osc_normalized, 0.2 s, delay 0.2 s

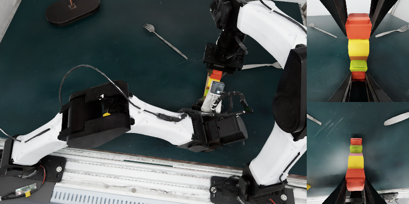R 318 -198 96, 0 0 -100, -13 -99 0, 31. L 259 -190 25, 89 -12 -44, -14 -99 -2, 31. Camera -106 -56 700, 45 5 -89, 12 -99 1

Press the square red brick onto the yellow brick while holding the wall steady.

[-0.008, -0.004, -0.044, -0.014, 0.036, 0.011, 1.00, 0.000, 0.000, 0.000, 0.000, 0.000, 0.000, 1.00]
